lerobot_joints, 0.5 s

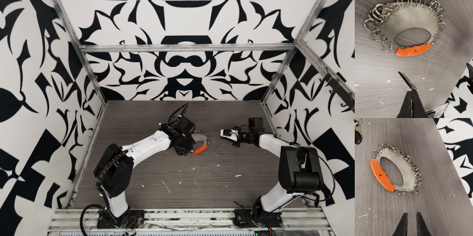R joints -2 96 52 -12 -49 -79, 375 -193 114, 40 74 -54, 88 -16 44, 13. L joints -41 102 77 -35 9 -71, 298 -12 125, 22 -43 -87, 38 -79 49, 3. Camera -128 61 899, 63 -1 -78, -1 -100 1
{"right_j1.pos": -2.0, "right_j2.pos": 95.7, "right_j3.pos": 52.4, "right_j4.pos": -12.5, "right_j5.pos": -49.0, "right_j6.pos": -78.6, "right_grip.pos": 14, "left_j1.pos": -41.3, "left_j2.pos": 102.3, "left_j3.pos": 77.4, "left_j4.pos": -35.4, "left_j5.pos": 9.1, "left_j6.pos": -70.8, "left_grip.pos": 3}

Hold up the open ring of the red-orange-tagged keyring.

{"right_j1.pos": 9.0, "right_j2.pos": 97.2, "right_j3.pos": 52.8, "right_j4.pos": -11.1, "right_j5.pos": -44.4, "right_j6.pos": -79.4, "right_grip.pos": 14, "left_j1.pos": -26.4, "left_j2.pos": 96.8, "left_j3.pos": 72.7, "left_j4.pos": -46.5, "left_j5.pos": 22.8, "left_j6.pos": -43.5, "left_grip.pos": 0}
